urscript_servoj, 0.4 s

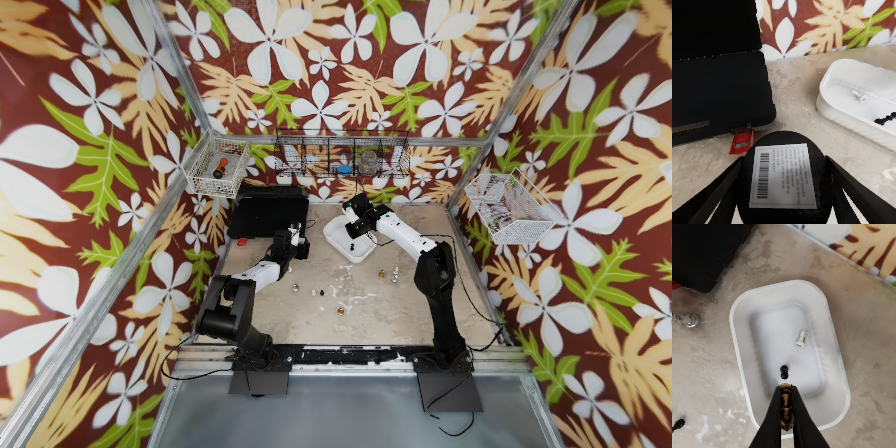R joints 32 126 116 -51 0 0, 458 -12 134, 40 25 -88, 53 -85 0, 12. L joints -11 89 42 12 2 2, 415 218 109, 79 -19 -58, -24 -97 0, 82. Camera -116 66 895, 63 -1 -78, 0 -100 1
servoj([0.5573, 2.2061, 2.0234, -0.8951, 0.0077, -0.0039]) # right
rq_move(221) # right
servoj([-0.1893, 1.5539, 0.7340, 0.2056, 0.0340, 0.0314]) # left
rq_move(29) # left

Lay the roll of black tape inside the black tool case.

servoj([0.5649, 2.4819, 2.2790, -0.9634, 0.0131, 0.0025]) # right
rq_move(254) # right
servoj([-0.0323, 1.6392, 0.7889, 0.2160, 0.0350, 0.0283]) # left
rq_move(144) # left
